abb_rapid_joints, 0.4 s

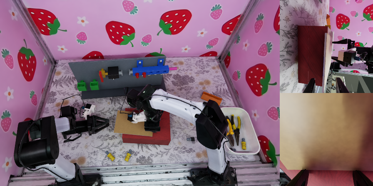R joints 51 116 96 -81 7 -31, 235 -54 92, -3 -20 -98, 99 -15 0, 70. L joints 10 95 33 -18 80 -8, 252 180 91, 18 -97 -18, 3 -18 98, 30. Camera -90 42 874, 55 -4 -84, -5 -100 1
T_ROB_R: MoveAbsJ [50.6,116.4,95.8,-81.2,7.0,-31.0], vmax, fine, tool0;
T_ROB_R: g_MoveTo 69.7;
T_ROB_L: MoveAbsJ [10.2,95.5,32.5,-17.6,79.7,-8.1], vmax, fine, tool0;
T_ROB_L: g_MoveTo 29.6;

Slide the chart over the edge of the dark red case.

T_ROB_R: MoveAbsJ [50.9,116.8,96.7,-80.2,6.3,-30.3], vmax, fine, tool0;
T_ROB_R: g_MoveTo 70.2;
T_ROB_L: g_MoveTo 30.1;
